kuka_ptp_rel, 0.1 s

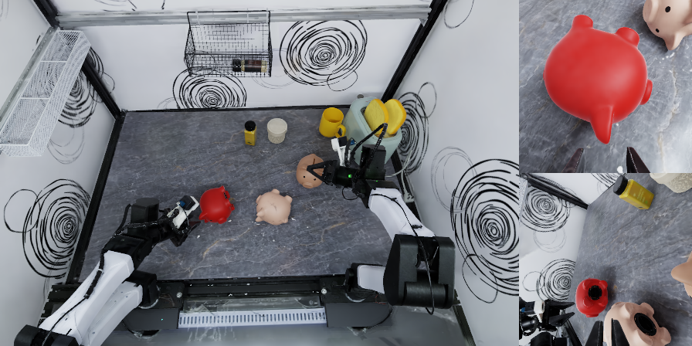R joints -5 75 41 -7 -58 27, 325 -192 191, 48 80 -36, 20 -50 -84, 9. L joints -14 45 16 -19 25 27, 208 179 94, 50 -57 -65, -76 -65 -1, 33. Camera -109 -23 915, 51 -1 -86, -3 -100 0

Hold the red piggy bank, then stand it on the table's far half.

R: GRIP(8.9)
L: PTP_REL {A1 -0.87, A2 1.58, A3 -0.43, A4 2.25, A5 -0.72, A6 -0.62}
L: GRIP(32.7)
